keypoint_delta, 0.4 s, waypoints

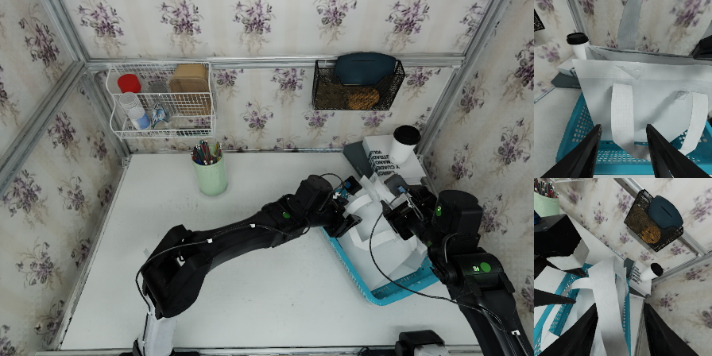R 298 576 437, -16 38 91, 78 -52 35, 55. L 216 676 465, 83 44 36, 40 -1 -92, 55. Camera 886, 0 76 65, 100 0 0

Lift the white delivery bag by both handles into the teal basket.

R511475440500495503493500500 L453454480502500494499499503
